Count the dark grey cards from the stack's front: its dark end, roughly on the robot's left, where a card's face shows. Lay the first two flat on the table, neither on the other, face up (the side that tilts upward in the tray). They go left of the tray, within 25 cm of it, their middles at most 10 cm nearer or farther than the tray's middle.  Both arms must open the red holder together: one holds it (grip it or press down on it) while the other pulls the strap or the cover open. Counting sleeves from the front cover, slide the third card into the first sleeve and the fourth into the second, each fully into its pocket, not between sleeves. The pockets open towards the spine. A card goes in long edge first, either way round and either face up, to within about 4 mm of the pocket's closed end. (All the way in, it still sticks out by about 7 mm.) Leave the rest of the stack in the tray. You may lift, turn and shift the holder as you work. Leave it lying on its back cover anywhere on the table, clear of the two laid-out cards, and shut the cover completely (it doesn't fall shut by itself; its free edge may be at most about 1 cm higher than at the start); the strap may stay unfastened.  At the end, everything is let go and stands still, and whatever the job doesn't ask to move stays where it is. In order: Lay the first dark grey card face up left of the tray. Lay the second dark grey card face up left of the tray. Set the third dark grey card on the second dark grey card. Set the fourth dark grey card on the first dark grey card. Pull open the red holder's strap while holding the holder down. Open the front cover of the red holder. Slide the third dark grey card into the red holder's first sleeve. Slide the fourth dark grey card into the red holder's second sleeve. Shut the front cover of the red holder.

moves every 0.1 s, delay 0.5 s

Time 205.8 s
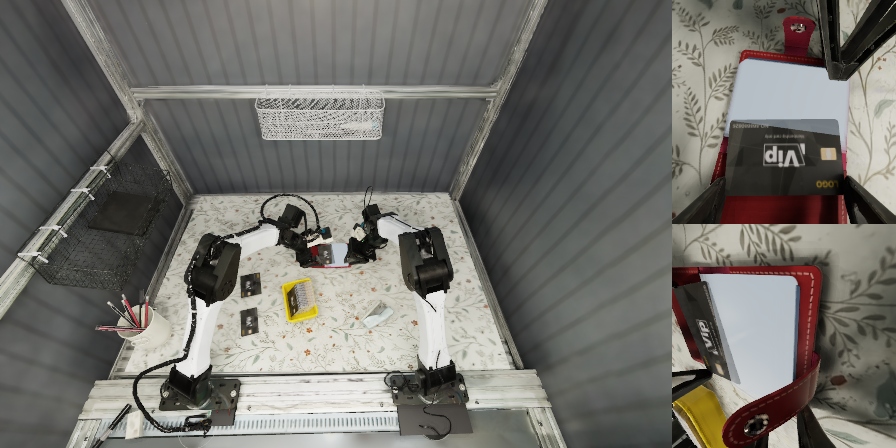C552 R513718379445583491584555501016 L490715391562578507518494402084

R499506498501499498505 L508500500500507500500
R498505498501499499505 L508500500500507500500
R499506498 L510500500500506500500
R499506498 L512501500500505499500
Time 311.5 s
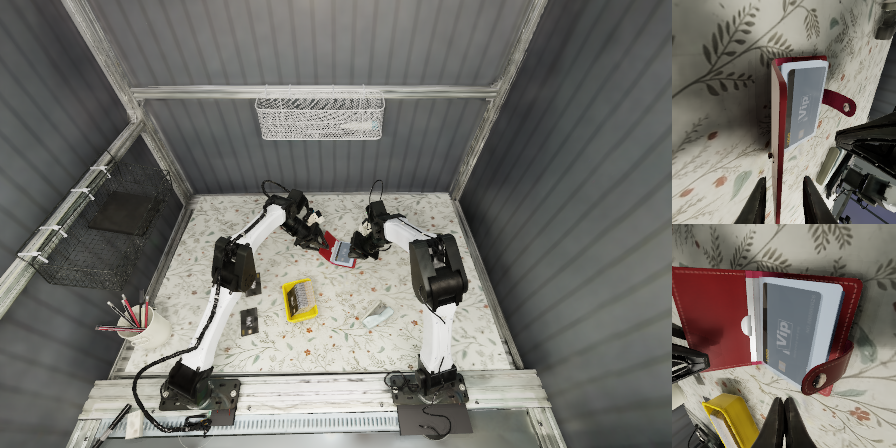C552 R514709380445583506582555483000 L491711395573566481566425494027

L501489499
L501496499
hold
L499505499
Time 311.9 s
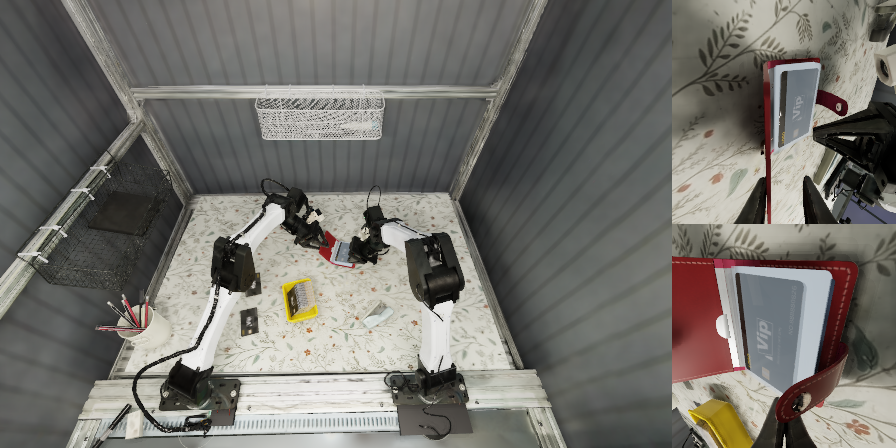C552 R514714379447584504583553481000 L491709395573566482566425493027

L499505499
L499505500
L499506500
L499505500
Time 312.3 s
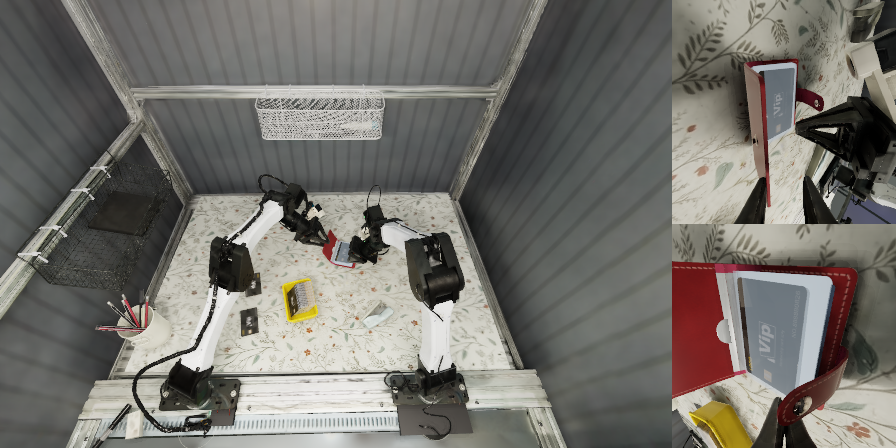C552 R513714379447584505582553481000 L492704395575564483563423491027

L499505500
L499505500
L499505500
R506500498 L499505500
R511501496500501500500 L499505500
R514502494500502500500 L499505500
R517500496 L500504500
R513497502503502501500 L500503500
R508496505505501501500 L500502501
R502496506506499502500 L500502501
R501497506505499502500 L501502501
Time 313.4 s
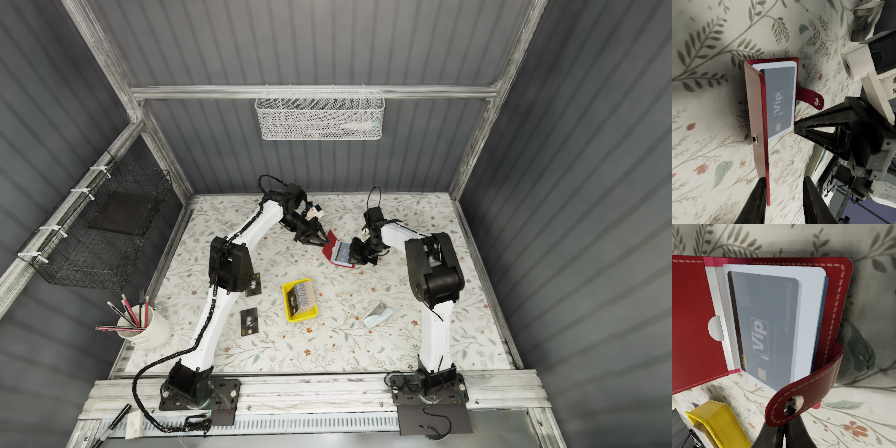C552 R515717376447585502583552479000 L492704395575563482563423492027

R501498506505499501500
R501501506505499501500
R501504506505499501500
R501505506504499501500
